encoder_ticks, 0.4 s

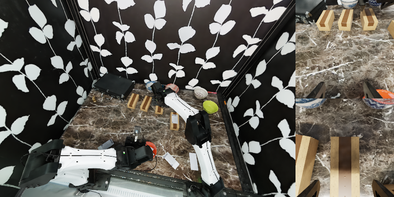R joints 33 135 121 -52 17 32, 496 -54 85, 48 -5 -88, -9 -100 2, 75. L joints -72 78 38 -19 -54 -49, 217 79 115, 85 -3 -52, -7 -100 -6, 59. Camera -61 19 797, 64 2 -77, 7 -100 3
2424,3589,3424,1460,2244,2416,75,1233,2938,2485,1835,1432,1493,59

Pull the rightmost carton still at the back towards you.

2424,3589,3424,1460,2244,2416,75,1231,2936,2492,1866,1416,1496,60
